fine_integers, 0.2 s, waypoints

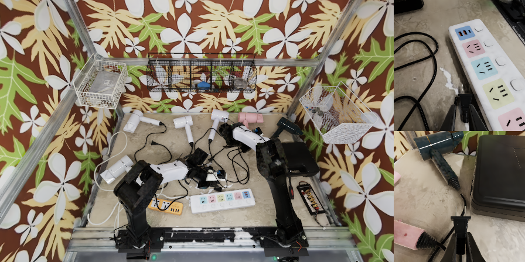R 449 -257 64, 24 -81 -54, -97 -26 -4, 13. L 218 -35 55, -18 -73 -66, -97 24 -1, 18. Camera -108 68 887, 62 -1 -78, -1 -100 0
44950,-25673,6419,18508,-14556,10537,1287,21769,-3478,5538,14650,-18849,6800,1783

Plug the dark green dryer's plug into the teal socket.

44950,-25673,6419,18508,-14556,10537,0,21109,-2824,3248,14905,-18758,6436,0
